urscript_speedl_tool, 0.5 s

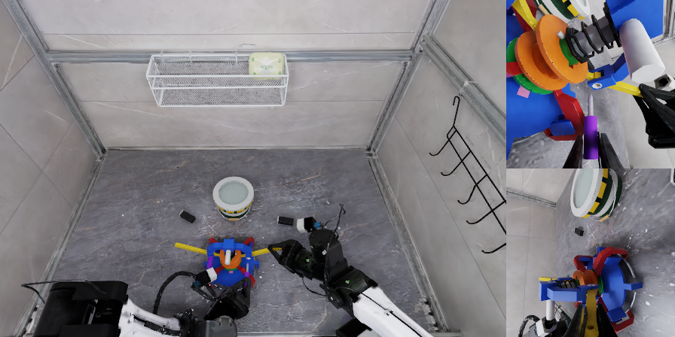R 60 744 344, -70 48 53, 55 84 -4, 11. L -20 794 271, 46 27 84, 51 -86 0, 12. Camera 885, 0 76 65, 100 0 0

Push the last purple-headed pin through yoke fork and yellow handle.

speedl(in_tool([0.001, 0.000, 0.000, -0.01, -0.01, 0.00]), a=5) # right
rq_move(255) # right
speedl(in_tool([0.002, 0.000, 0.002, 0.00, 0.00, 0.00]), a=5) # left
rq_move(255) # left
